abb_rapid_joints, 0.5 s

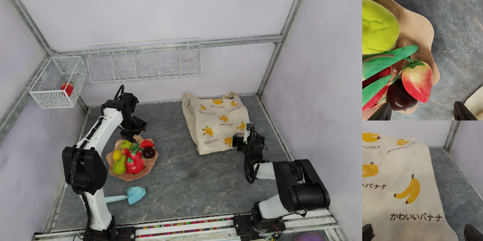R joints -1 85 20 44 14 -2, 374 -348 97, 90 -25 -34, -22 -97 13, 96. L joints -15 111 104 -71 6 -67, 395 182 149, 15 -15 -98, 77 -60 21, 66. Camera -121 3 873, 63 -3 -78, -9 -100 -3
T_ROB_R: MoveAbsJ [-0.7,84.6,19.6,44.4,14.0,-2.4], vmax, fine, tool0;
T_ROB_R: g_MoveTo 96.2;
T_ROB_L: MoveAbsJ [-15.0,111.4,103.9,-71.5,5.6,-67.3], vmax, fine, tool0;
T_ROB_L: g_MoveTo 65.5;

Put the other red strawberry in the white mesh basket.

T_ROB_L: MoveAbsJ [-15.2,111.8,103.5,-72.7,5.6,-67.5], vmax, fine, tool0;
T_ROB_L: g_MoveTo 65.2;
